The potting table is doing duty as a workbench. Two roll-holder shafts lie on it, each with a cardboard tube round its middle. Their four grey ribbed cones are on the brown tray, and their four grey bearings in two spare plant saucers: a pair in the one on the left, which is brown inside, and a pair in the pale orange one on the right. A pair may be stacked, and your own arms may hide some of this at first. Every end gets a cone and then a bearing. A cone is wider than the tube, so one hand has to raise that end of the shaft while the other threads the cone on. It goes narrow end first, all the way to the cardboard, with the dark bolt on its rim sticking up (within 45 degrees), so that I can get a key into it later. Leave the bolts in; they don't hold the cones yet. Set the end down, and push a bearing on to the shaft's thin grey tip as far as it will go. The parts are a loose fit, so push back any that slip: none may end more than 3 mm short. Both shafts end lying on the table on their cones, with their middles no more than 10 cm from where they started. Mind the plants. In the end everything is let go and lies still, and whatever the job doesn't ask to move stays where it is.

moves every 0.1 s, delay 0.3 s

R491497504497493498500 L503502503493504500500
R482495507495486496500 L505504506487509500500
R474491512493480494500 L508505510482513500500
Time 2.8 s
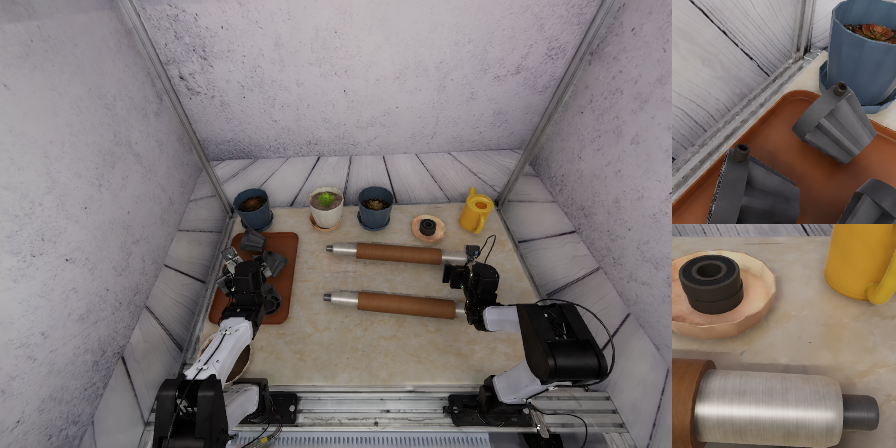C549 R594702384517536592599490486088 L415681373454536581585490553087

R469484515494476494500 L508505511479514500500
R467484514494475493495 L510509509477516501500
R466488511492474493495 L511513507475517501500
R464493508491473493500 L511514505474517501500
R463495508491472493500 L511514505474517500500
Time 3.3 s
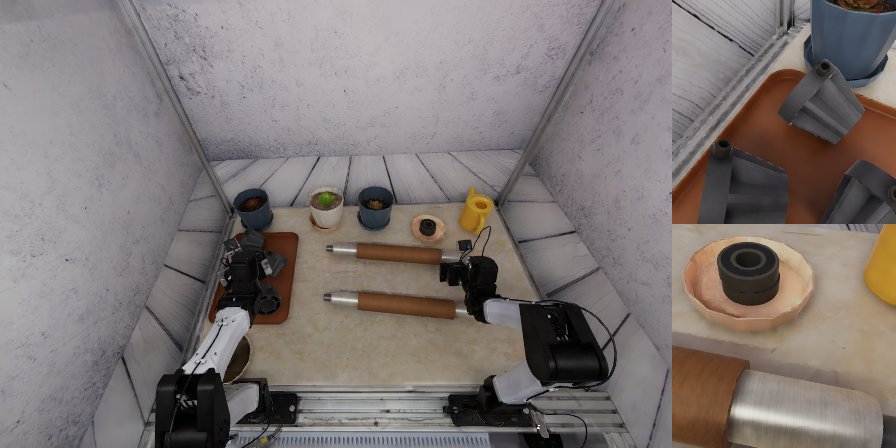C549 R590702387507542591599486499088 L417681376461546580589495546087

R462500507490472493500 L511513504474517500500
R462505506489472493500 L511513502475517500500
R462509505488472493500 L511513501475517500500
R463508504488472493500 L511513500474517500500
R464508503488472493500 L510513500474517500500
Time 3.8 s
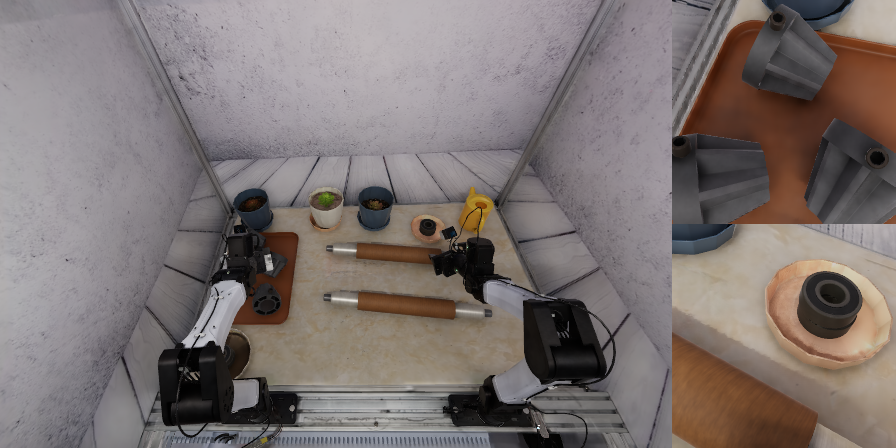C549 R577697394482550585592478532083 L421684383477569568596506527087

R464507502488472494500 L510512499474517500500
R464509500488472494500 L509513497474516500500
R464510499487473494500 L509512495474516500500
R465512498487473494500 L509512494473516500500
R465512497487472494500 L510512494473517499500
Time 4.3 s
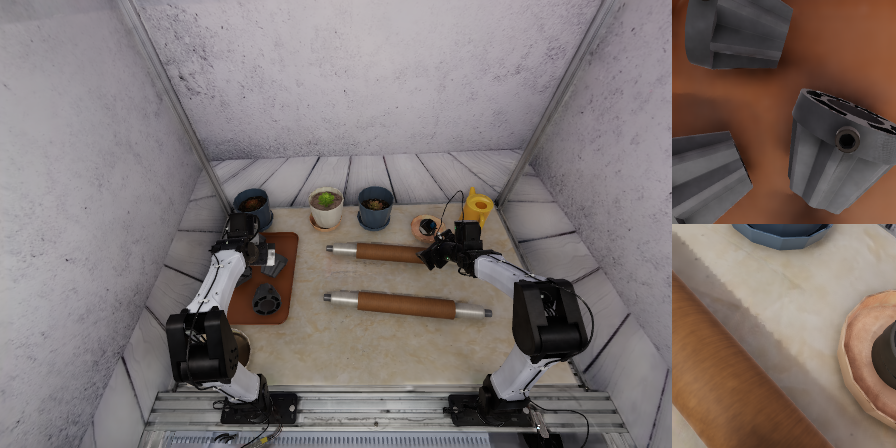C549 R565698400464562570576476561083 L425688387487586550599512505087

R466513496487472494500 L510512493473517499500
R467514494486472494500 L511512491472517499500
R469515492486474495500 L510511489473516499500
R472515489487477496500 L511509487475514499500
R477515486487480497500 L511508484477513498500
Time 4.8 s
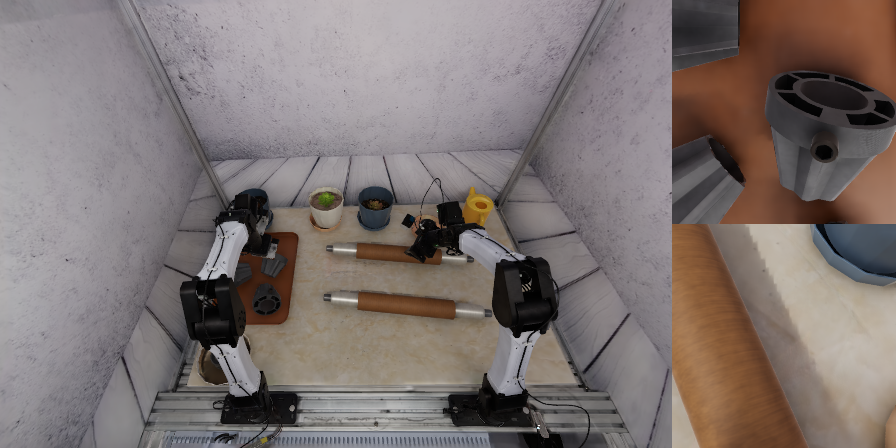C549 R552700406452572550552477583083 L427691392494596527598511485087

R484511485489485498500 L509506482482509498500
R486509486490487499500 L506505482487506498500
R487508487491489500500 L505504482490504498500
R486507490492489500500 L504503487493503498500
R485508490492489500500 L504503490494502499500
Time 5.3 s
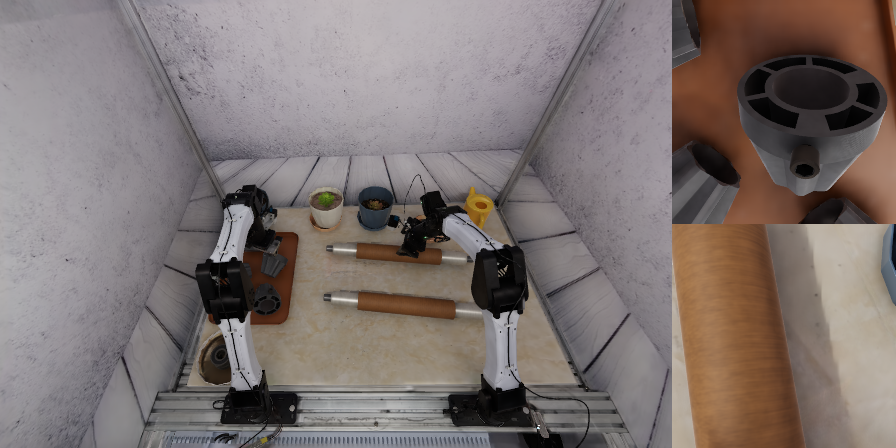C549 R544704407448580532530482594083 L429694394496600508595507470087

R485508490491490500500 L504502492495502499500
R485508490491490500500 L504502494496501499500
R488507489492492501500 L503502497497501499500
R491507486492494501500 L502502498
R494506486493495502500
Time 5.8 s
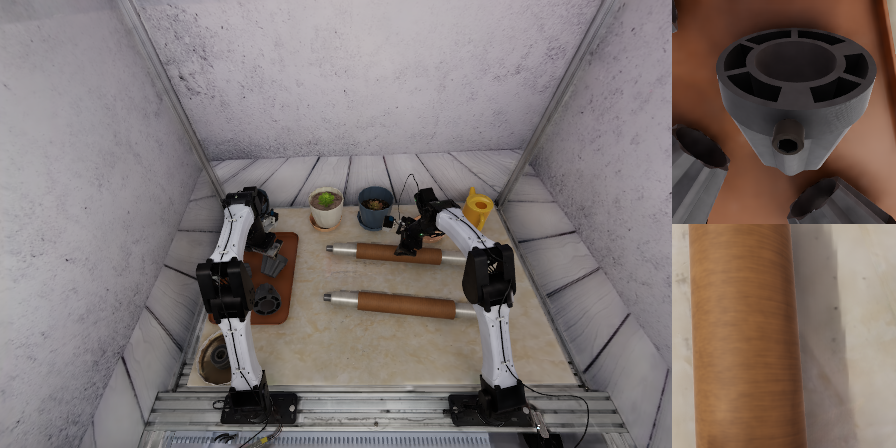C549 R540705408448582524520485597083 L430694391496600503595504468087

R494504489494496502500
R493503491495497502500
R493503491495498502500
R494503492496498502500
R496502494497498502500
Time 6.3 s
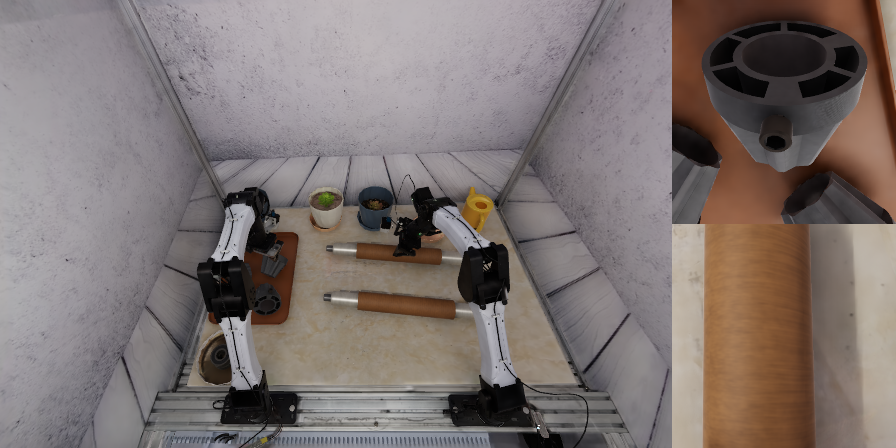C549 R539706407448583519516488598083 L431695390497600500594503467087

R498501497
hold
hold
hold
hold
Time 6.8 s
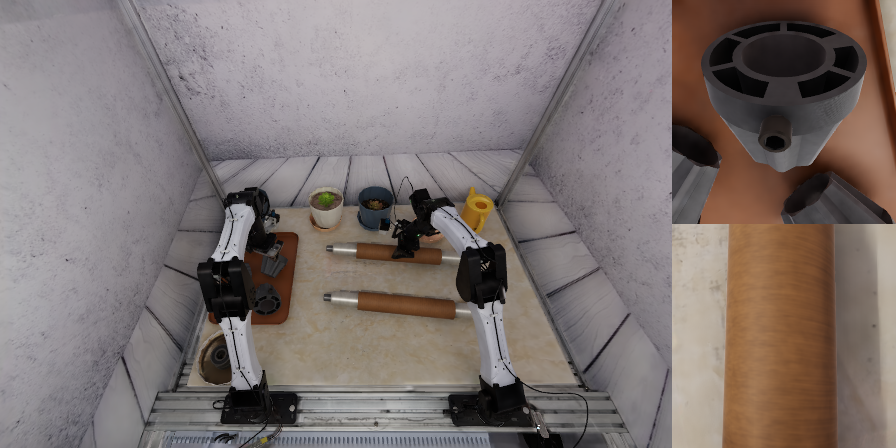C549 R538707405446583514514492599083 L431695390497600500594503467087

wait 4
R493511501 L500515503
R485522501 L500529505
R484525500 L500530504500501500500
R482532499 L499529507
R484532500 L499526510503501500500
R488528502 L499524508
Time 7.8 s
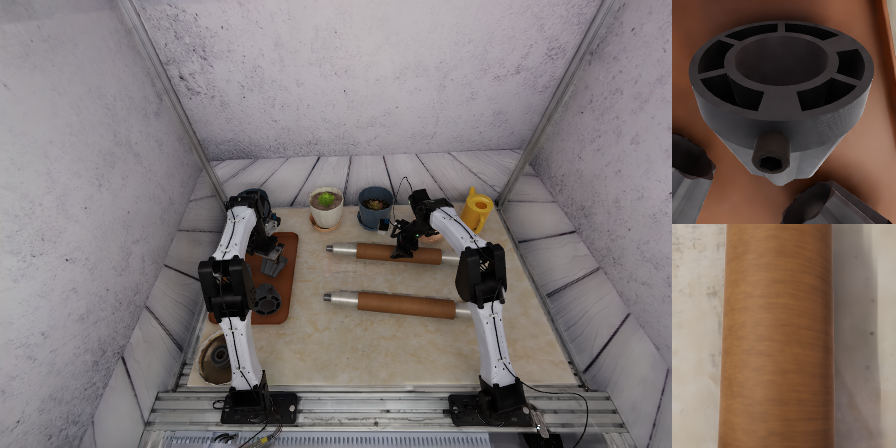C549 R536708405445582515513490599083 L431700390497600499594502467087

R492522502499503499500 L499523506
R495517501499503499500 L499520505
R497514500499503499500 L499518504
R498514499498502498500 L499516504
R498514498498502498500 L499513503
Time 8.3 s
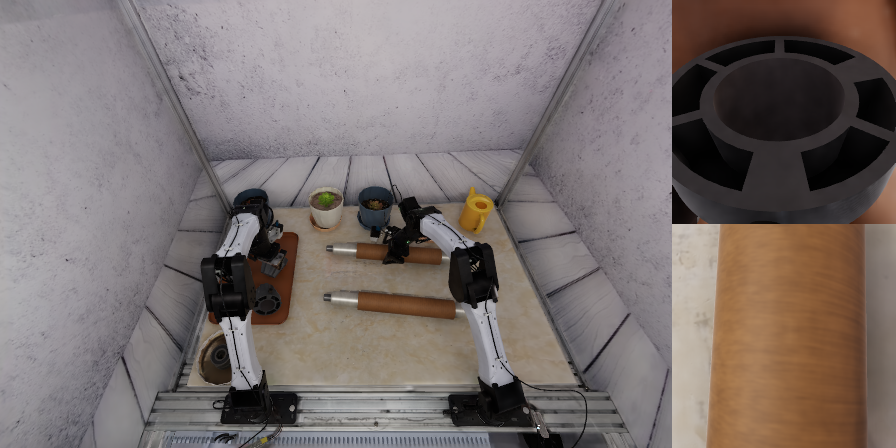C549 R530716406445582514512491599083 L431709391497600500594503466087

R499513497498502498500 L499512502
R499510498 L499512500
R500509498 L499511500
R501508497498502498500 L499512500
R501508497498502498500 L498512500
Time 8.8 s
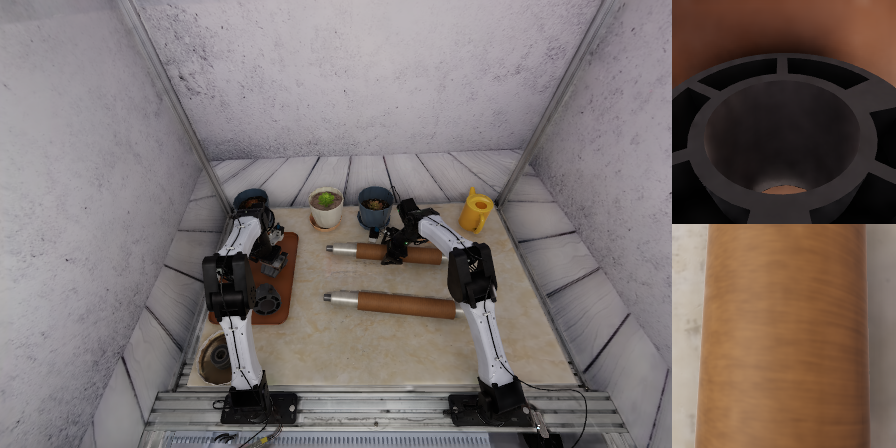C549 R529718406444582515512490599083 L430713392497600501594503466087

R501507497 L498510499
R501505499 L499508499
R501503500 L499506499
L499505499
L499505498
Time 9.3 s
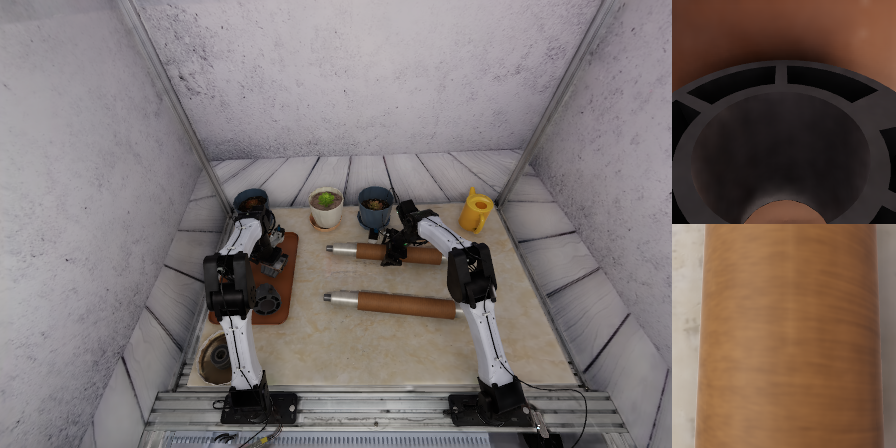C549 R529720405445582514513492599083 L430716392497600501594503466087

L499505498
L499505498
L499503499
hold
hold
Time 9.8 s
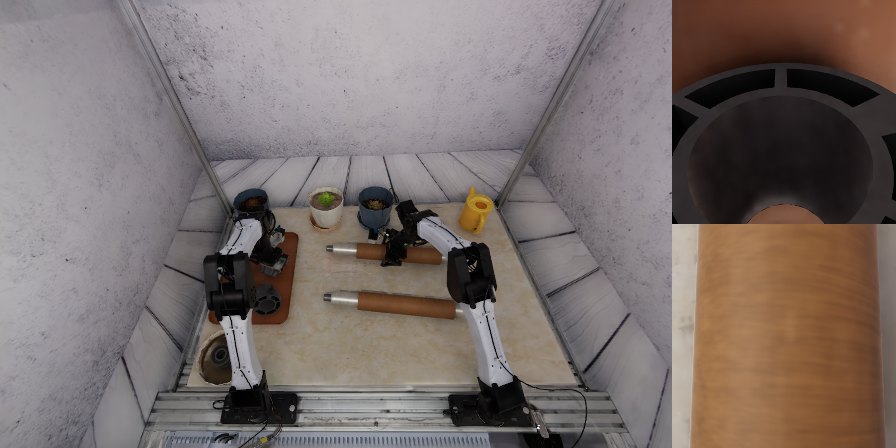C549 R529720406446583515514491599083 L431716392497600501594503466087

hold
R500500500500499500460 L500499500500500500476
R500500500500499500460 L500499500500500500476
R501500500500499500460 L500499500501500500485
R500500499499500500460 L499499500501500500485
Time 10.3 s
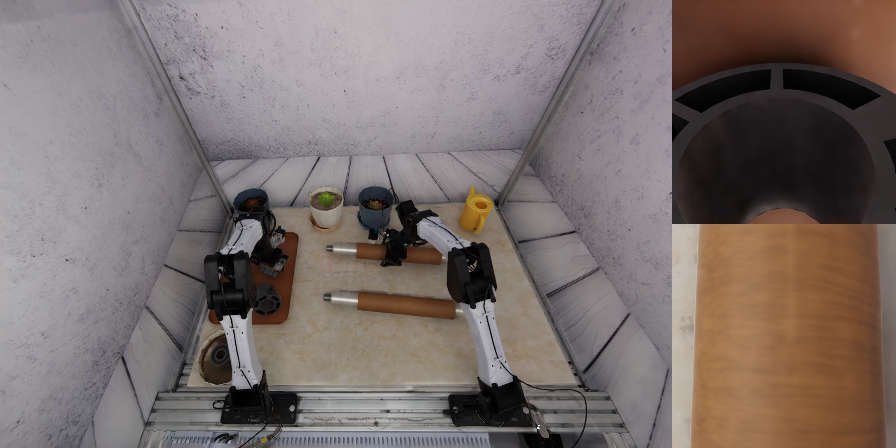C549 R529720406446583515514491599074 L431717392498600500594502465083

R500500499499500500460 L499499500501500500485
R500500499499500500460
hold
hold
hold
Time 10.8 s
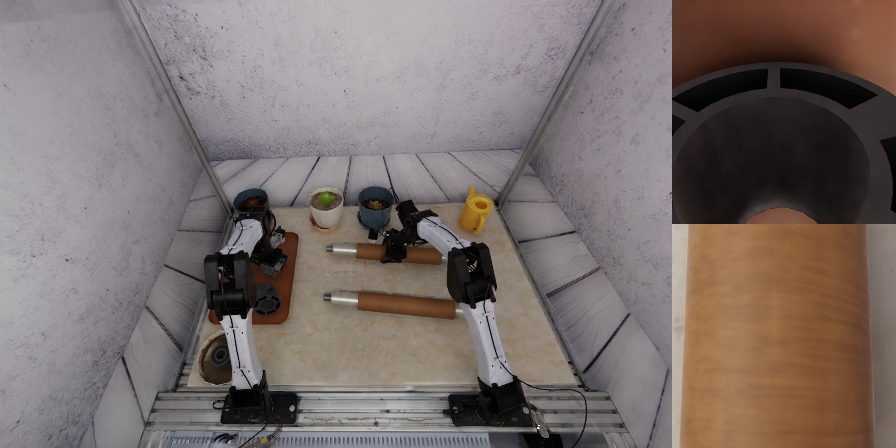C549 R529720406446583516514491599060 L431717392498600500594502465079

hold
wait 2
R500496499 L500485500503500501490
R500492499 L500471500507500501490
R500487499 L500459501511499501490
R500483499 L500447503514498501490
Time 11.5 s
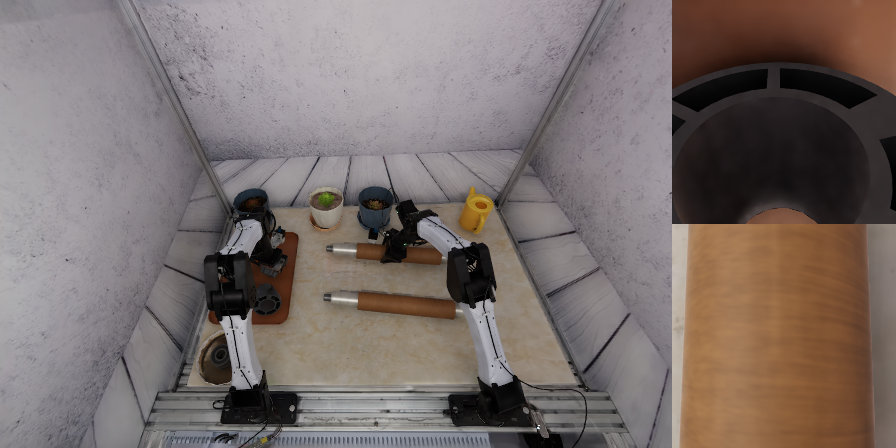C549 R529720406446583515514491599060 L431717392498600501594503465078

R500479498 L502442509516494500490
R500475499 L504443513516490499490
R500476501 L507454513513484497490
R499476504504500501490 L510463514510480495490
R496476505506500502490 L512467515509476493490
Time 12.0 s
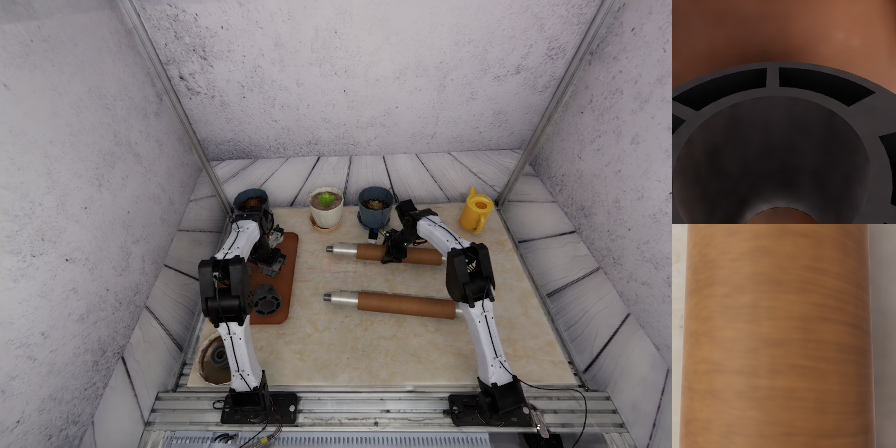C549 R529720405447584513514494599060 L431710389498600505594504467078

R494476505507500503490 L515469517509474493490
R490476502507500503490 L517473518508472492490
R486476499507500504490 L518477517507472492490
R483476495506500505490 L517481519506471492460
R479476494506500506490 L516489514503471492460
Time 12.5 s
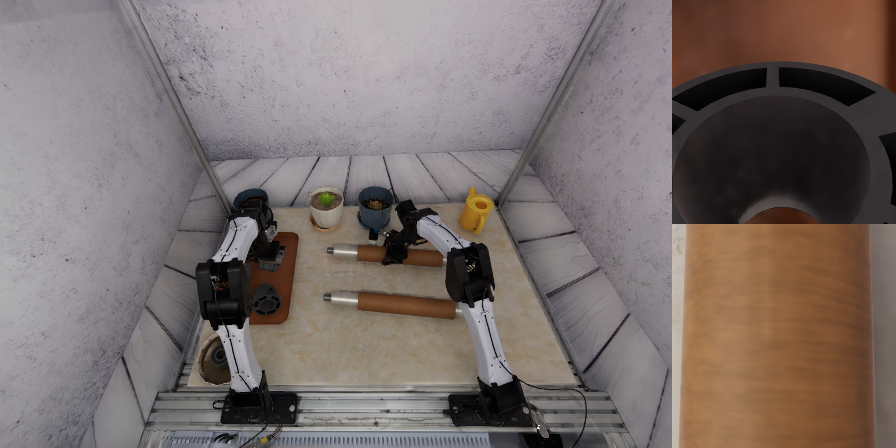C549 R530720404447584510514497599060 L432705390500600508600501490073

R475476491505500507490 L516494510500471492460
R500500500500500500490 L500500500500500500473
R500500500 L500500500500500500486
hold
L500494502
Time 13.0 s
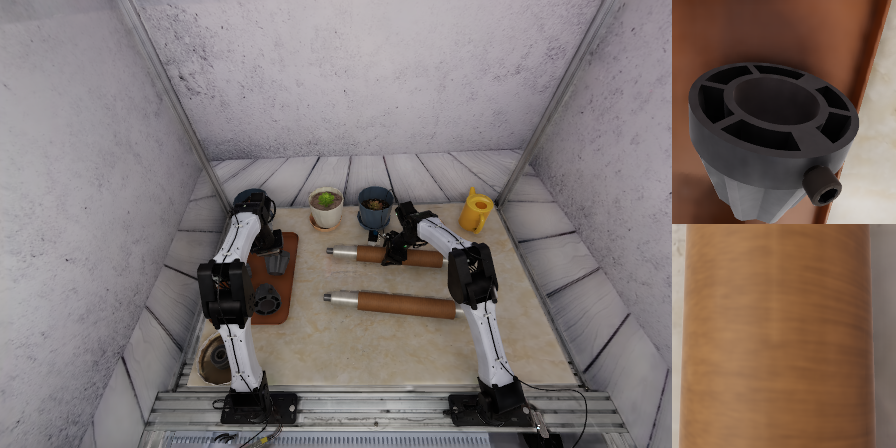C549 R529720403448584514514493599060 L436700395505599515598492520008

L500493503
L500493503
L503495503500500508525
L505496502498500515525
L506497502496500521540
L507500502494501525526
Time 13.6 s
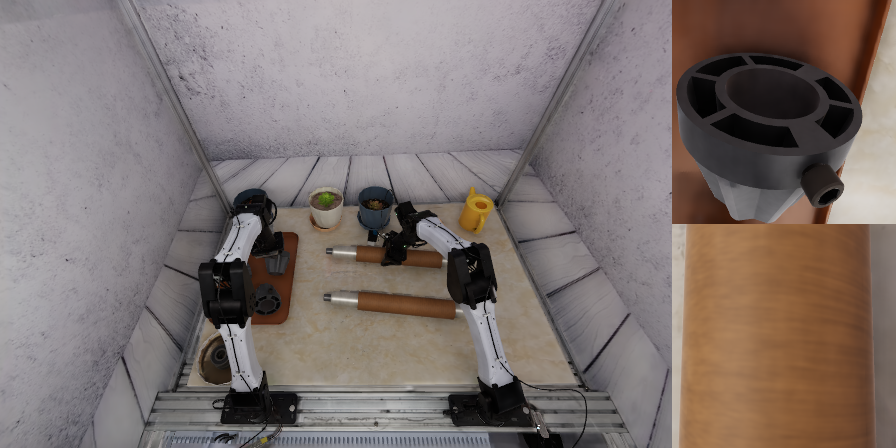C549 R529720403448584513514494599060 L437702394505599513598493518004

L503505499492499527540
L498506497492498528527
L494504496493498525526
L493501496495498522513
L491500497497497516507
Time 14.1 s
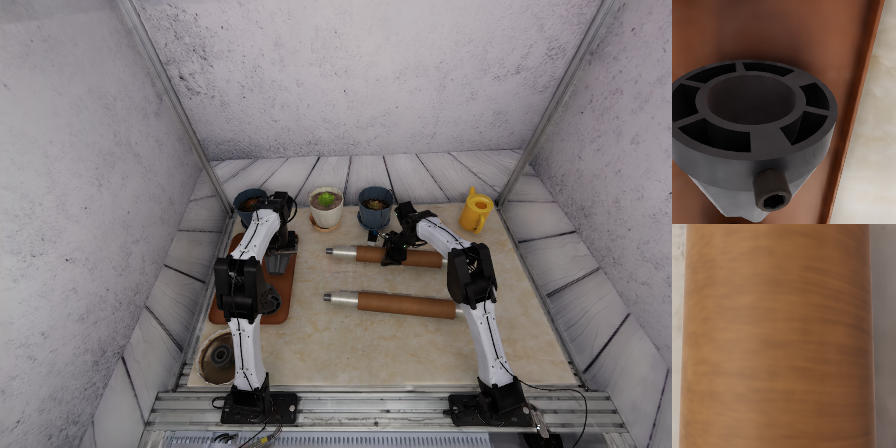C549 R529720403448584513514494599060 L442701395483598509598515513068

L490500498498497511500
L491500499499498507500
L493501500499498506500
L493505501499498505500
L493508501499499504500
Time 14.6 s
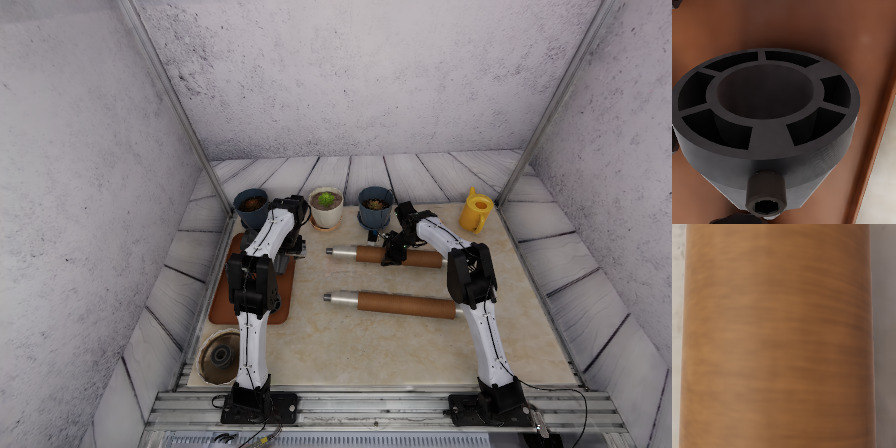C549 R529720403448584513514494599060 L442703394466594504594533512087

L490517501499499504500
L488523501499499504500
L487520502500499504500
L488515505501499504500
L489512506502500504500
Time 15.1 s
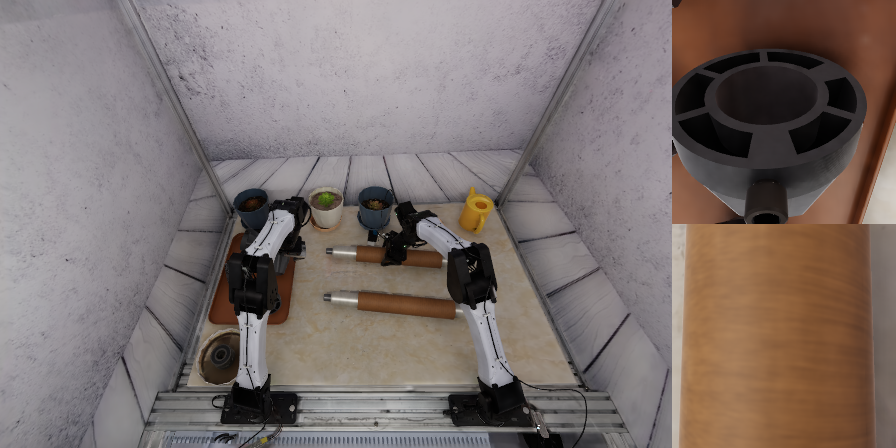C549 R529720403448584513514494599060 L441706393465594503593534512087

L490511505501500504500
L490511504501500504500
L490508504501500503500
L491509503500500503500
L491508503500500503500
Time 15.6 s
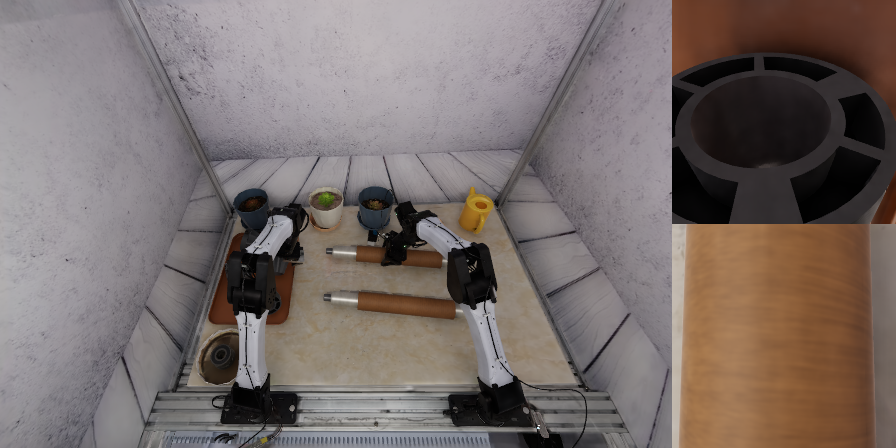C549 R529720403448584513514494599060 L438712393465594503593535513087

L492508503500500503500
L493507502500500504500
L494506501499500504500
L494504501499500504500
L494503500499500504500
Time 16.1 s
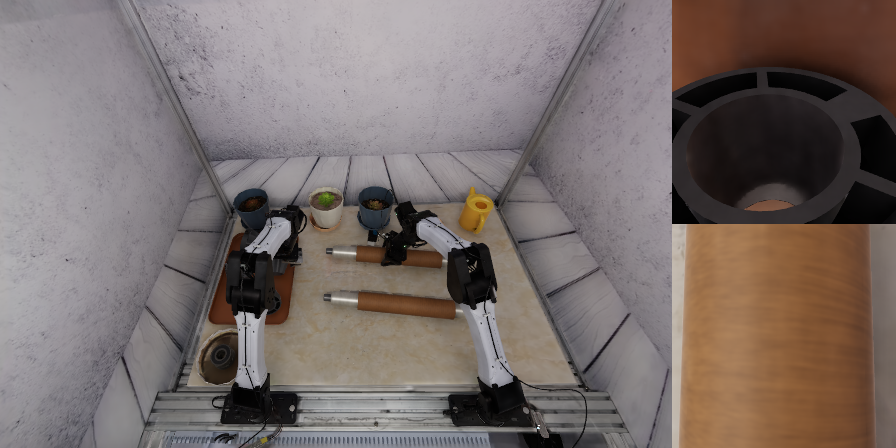C549 R529720403448584513514494599060 L437715394465594504593534513087

L494503500499500504500
L494503500499500504500
L495503500499500503500
L497503499
L498502500
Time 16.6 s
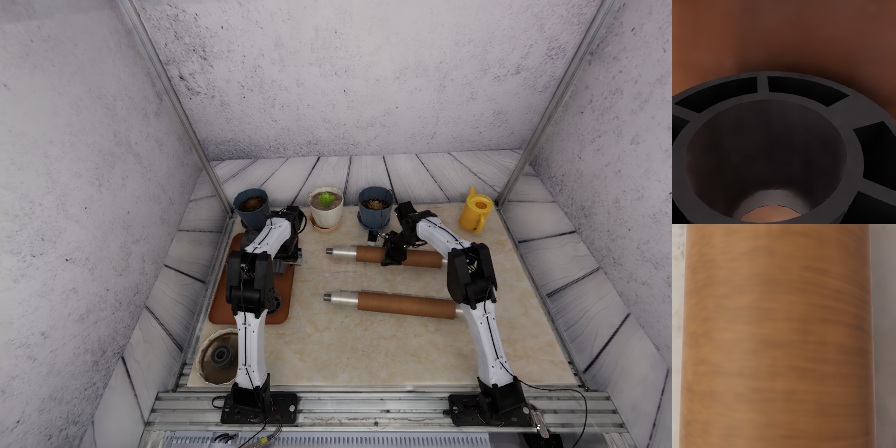C549 R529720403448584513514494599060 L436715395464593504593535513087

hold
hold
hold
hold
hold
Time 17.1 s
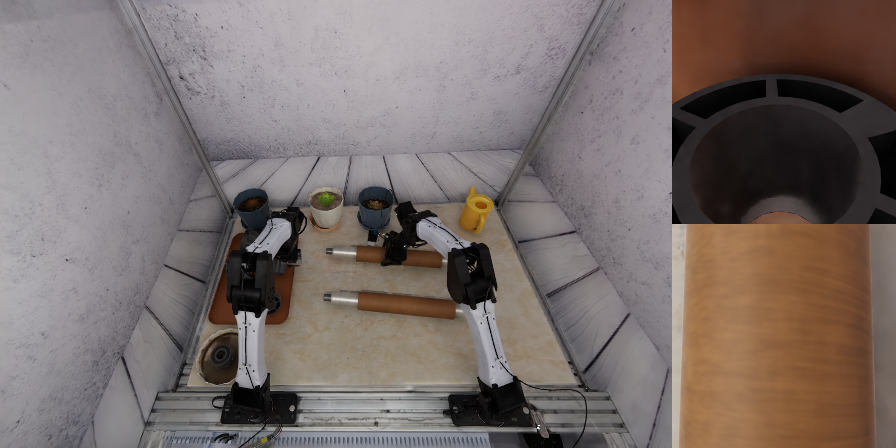C549 R529720403448584513514494599060 L435716394462592504592537513087

L500501499
L500502497499500500500
L500503496498499500500
L499504495
L499503496
L500503496
L500502496
L500502496
L500502496498500500476
L500502497498500500476
L500501497499500500485
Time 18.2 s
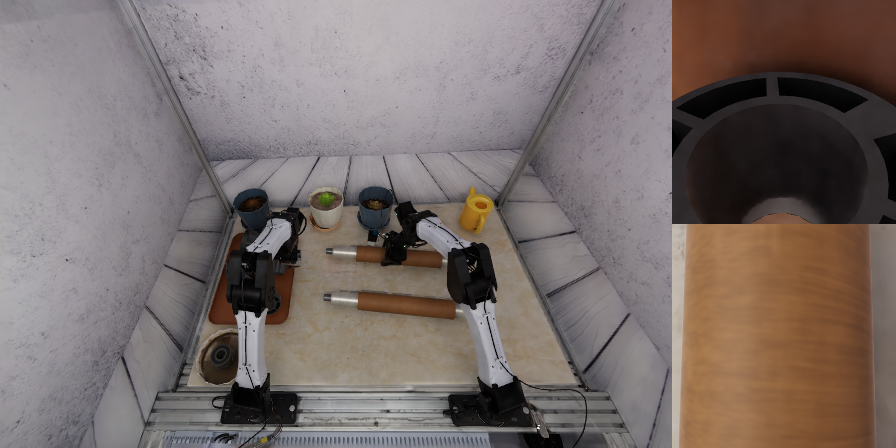C549 R529720403448584513514494599060 L435716394462592503592538513087

L500501497499500500485
L500501497499500500485
L500501497
L500501497
L500501497
L500501497
L500501497
L500501497
L500501497
L500501497
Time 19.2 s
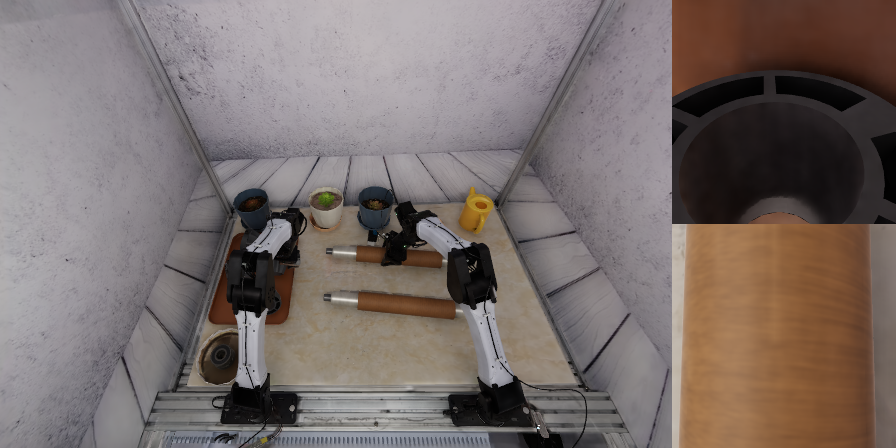C549 R529720403448584513514494599060 L435717394461592503592538512079

L500501497
L500501497
L500501497
L500501497
L500501497
R500496500 L500495498500499499490
R500492500 L500488498502499499490
R500488500 L500482498503500498490
R500484500 L500476498505499498490
R500480501 L500470498507499498490
R499476503 L500464500508500498490
R497477505502503502490 L500462503509500498490
R496478508504503503490 L501459507511500498490
R495479509504503504490 L500457511513500498490
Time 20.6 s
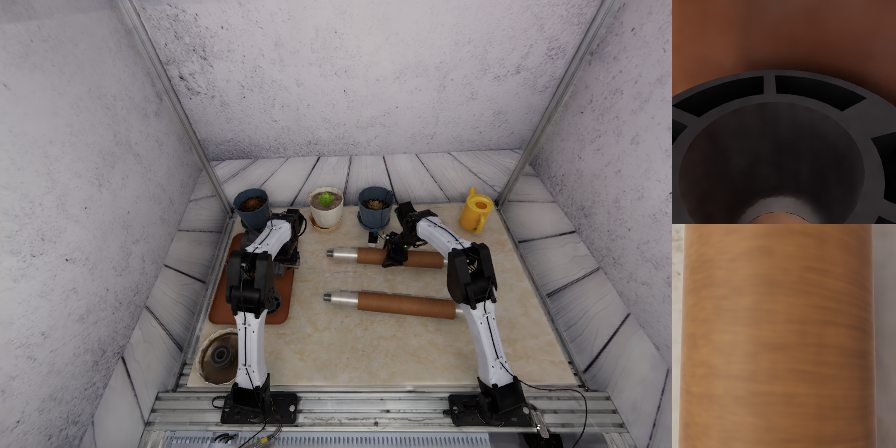C549 R530720401449586509512496599060 L435717392462592502592538512079

R494479509504503504490 L500455512514500499490
R494479509504503504490 L500457513514500499490
R494479509504503504490 L500461513513500499490
R494479509504503504490 L500464513513500500490
R494479509504503504490 L500466513512500500490
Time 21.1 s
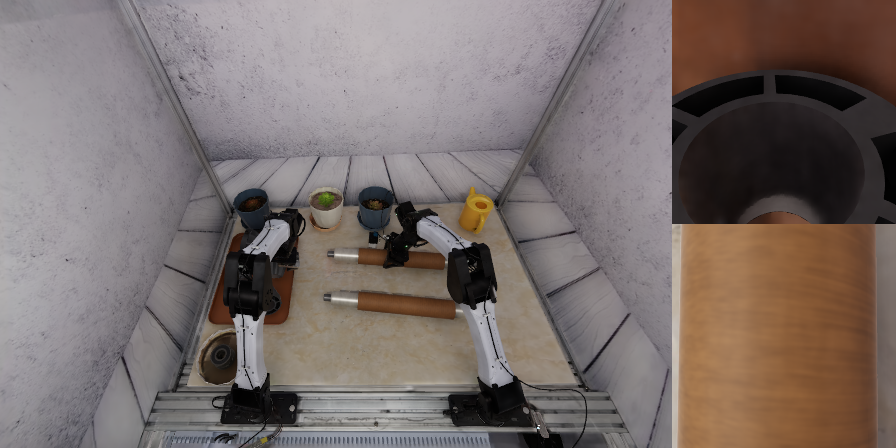C549 R530720400450586508511497599060 L435714390463593501592536512079

R495481508504502504490 L500466513512500500490
R496484506504501503490 L500465513512500500490
R496487503503500503490 L500467513512500500490
R497489501502500502490 L500472512510500500490
R498491501 L499482510507500500490
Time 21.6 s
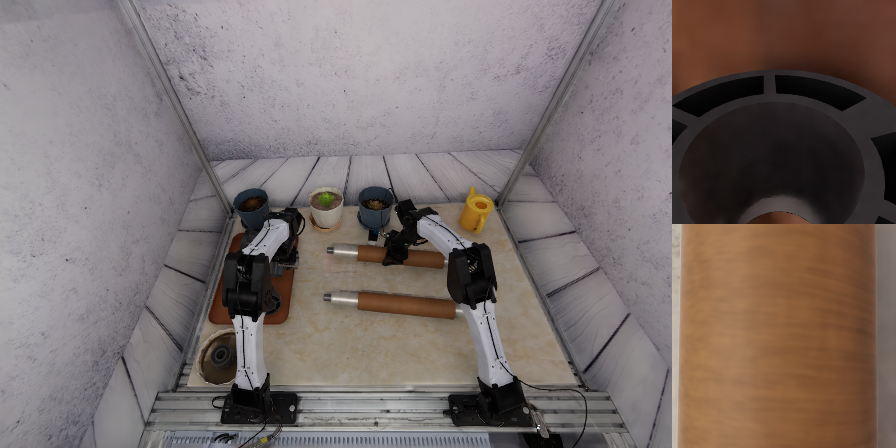C549 R530718402450586511514496599060 L435712390463593502592536513079

R499496500 L499493507504500501490
L498501503
R500502500 L498504501
R500502500 L499504500
R500502500 L499504500
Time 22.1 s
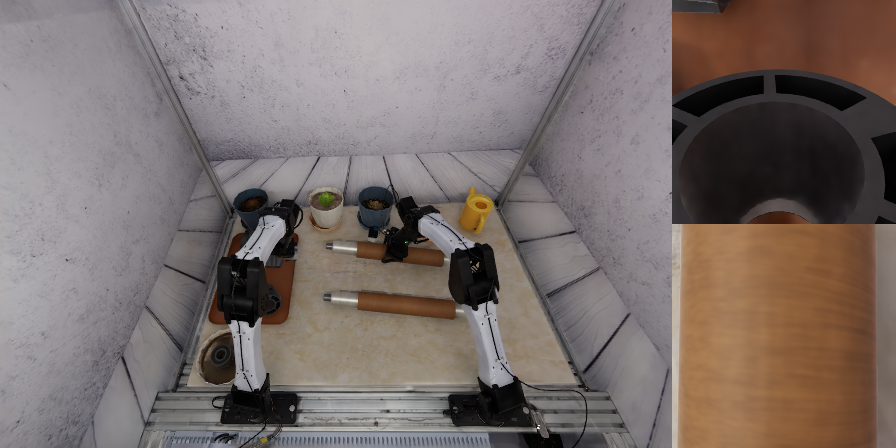C549 R529714403448584513514494599060 L435704393464593511593534516079

R500502500 L500504500
R500502500 L500504500
R500502500 L500504500
R500502500 L500504500
R500502500 L500504500
R500502500 L500504499
R500503500 L500504499
R500503499 L500504499
R500503499 L500504499
R500503499 L500504499
R496504497 L503504501501493496490
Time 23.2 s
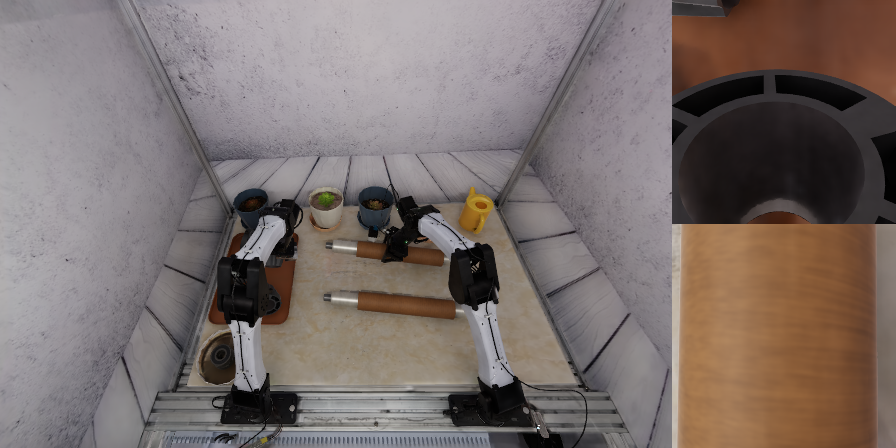C549 R529714403448584513514494599060 L435703393464592512592534516079

R492504495500500501490 L507504503503487492490
R489504493 L510503505504482489490
R487504492499500502490 L514501507506479486490
R487502490 L516497508507477484490
R487499491499501503490 L517497506507476483490
R488499491500501504490 L517497506506475483490
R488497491500502504490 L517498505504475483490
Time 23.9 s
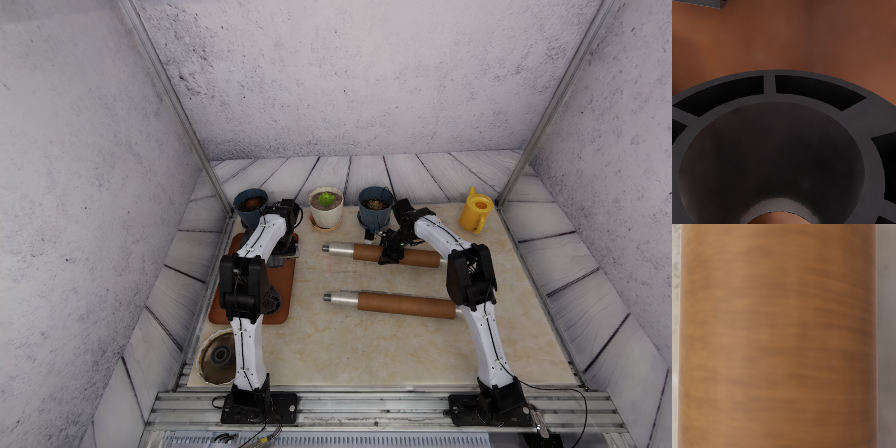C549 R525715401447584512513494599060 L436705395468594510591528531079

R487494492500502504490 L518498505503475483490
R486493493500502505490 L519498505503475482490
R485494492500501505490 L519497504502475482490
R485495491500501505490 L519496503502475482490
R486496492500501505490 L519496504501476482490
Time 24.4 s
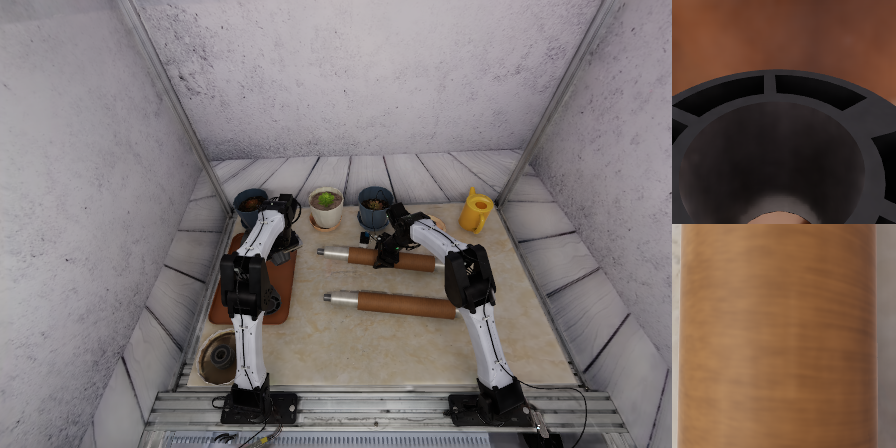C549 R521717399446583512513494599060 L440705397479597511581511558079

R486498492500501505490 L520496504501476482490
R489498494499501505490 L520495504501476482490
R492498496499501504490 L520495504500475481490
R495498498499501504490 L521494503500475481490
R496498498499501504490 L521493504499475481490
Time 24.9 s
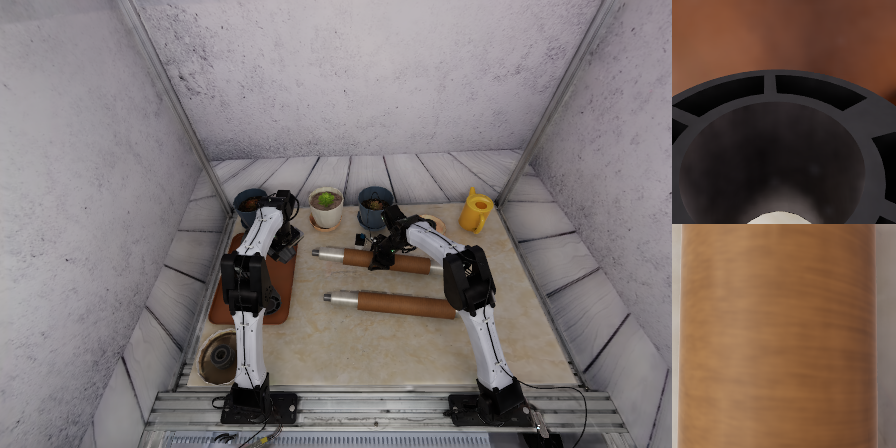C549 R516716396444582512513494599060 L443704399491599511562497579079

R496498498499501504490 L520493503498477482490
R496498498500501504490 L520493504498479482490
R496499498499501504490 L518494502498482484490
R496499498499500503490 L518494501497483484490
R497500498498500503490 L518493501497483484490
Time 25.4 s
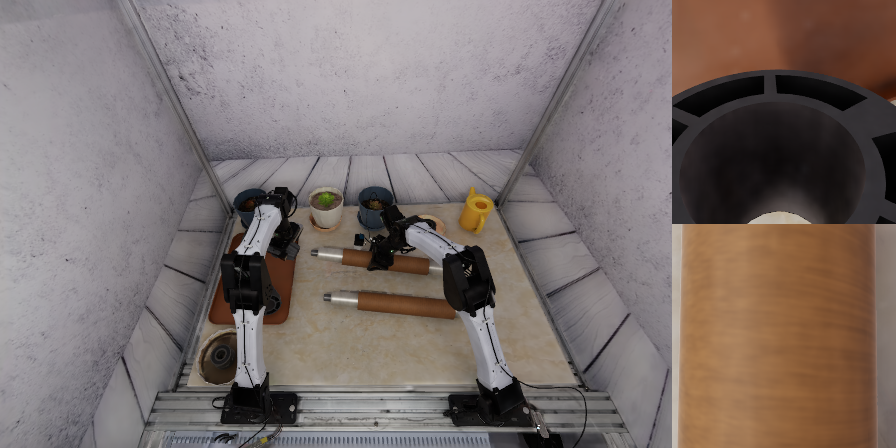C549 R516716396444582513514494599060 L447704401503599512536488593079

R497500498 L518492502498484484490
R498501498 L516493501498489487490
R499501498 L513494500498494489490
R499502499 L512494500499497491490
L511495499499498492490
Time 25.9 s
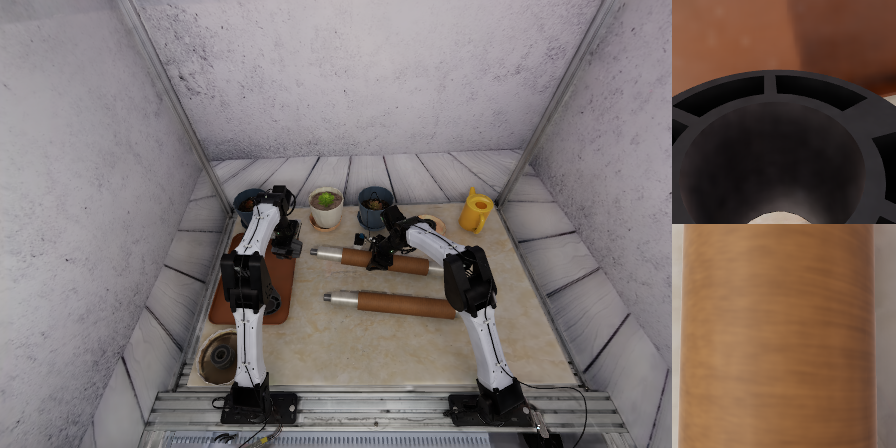C549 R515715396442581513515494599060 L450703401511599512515487598079

L510495499499499493490
L510495499499500493490
R501502500 L509495499499500493490
R501502500 L507497499499500495490
R501502500 L505499498499500497490
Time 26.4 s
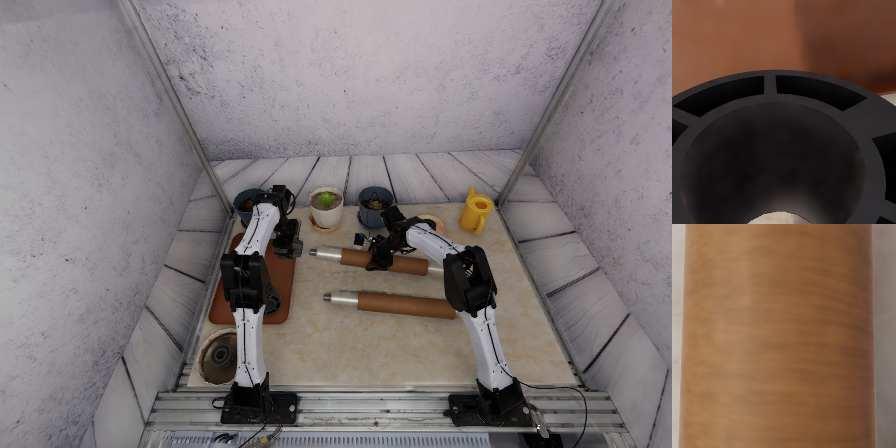C549 R515715396441580513514495599060 L451703401513598512510486599079

R501502500 L503501499
L501501500
hold
hold
hold
